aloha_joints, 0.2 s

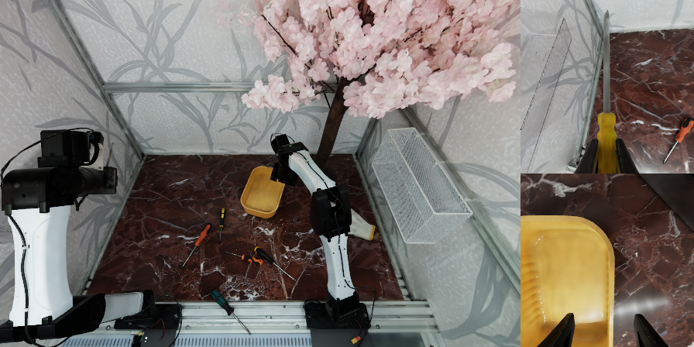R joints 19 129 119 -65 4 37, 477 -155 112, 25 2 -97, -30 -95 -10, 54. L joints 4 74 112 -86 -15 6, 264 365 401, 62 30 -72, 16 -95 -26, 16. Camera -125 -60 888, 64 0 -77, 0 -100 0
[0.068, 1.300, 1.963, -1.503, -0.265, 0.101, 0.17, 0.325, 2.249, 2.077, -1.140, 0.063, 0.638, 0.57]

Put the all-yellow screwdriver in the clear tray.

[0.252, 1.351, 2.109, -1.554, -0.189, 0.231, 0.00, 0.325, 2.249, 2.077, -1.140, 0.063, 0.638, 0.57]
